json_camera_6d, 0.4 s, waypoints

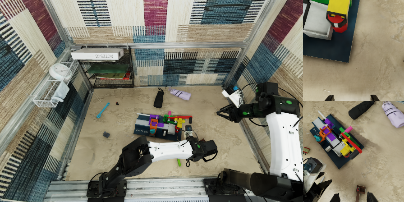R 329 50 658, -53 10 84, 77 -36 53, 32. L 194 248 792, 4 8 100, 100 0 -4, 39. Camera 863, -1 -63 -78
{"right": {"position": [0.329, 0.050, 0.658], "rotation": [-0.357, -0.927, -0.119, 0.769, -0.364, 0.526], "gripper": 0.032}, "left": {"position": [0.194, 0.248, 0.792], "rotation": [0.004, -0.997, 0.079, 0.999, 0.001, -0.039], "gripper": 0.039}}

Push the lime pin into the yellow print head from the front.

{"right": {"position": [0.326, 0.052, 0.654], "rotation": [-0.341, -0.932, -0.120, 0.762, -0.349, 0.546], "gripper": 0.032}, "left": {"position": [0.177, 0.304, 0.751], "rotation": [-0.111, -0.982, 0.152, 0.993, -0.103, 0.063], "gripper": 0.034}}
